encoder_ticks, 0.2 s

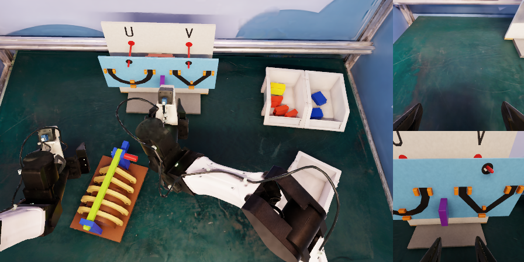R joints 50 123 82 24 52 15, 457 33 164, 98 -6 -21, -7 -100 0, 39. L joints 0 89 22 40 -6 -3, 376 319 65, 88 11 -47, 11 -99 -2, 97. Camera -2 -3 859, 48 -4 -88, -2 -100 3
2617,3449,2979,2321,2639,2215,39,2046,3066,2298,2506,1978,2013,97

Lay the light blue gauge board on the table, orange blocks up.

2617,3479,3020,2316,2622,2200,40,2046,3066,2298,2506,1978,2013,97
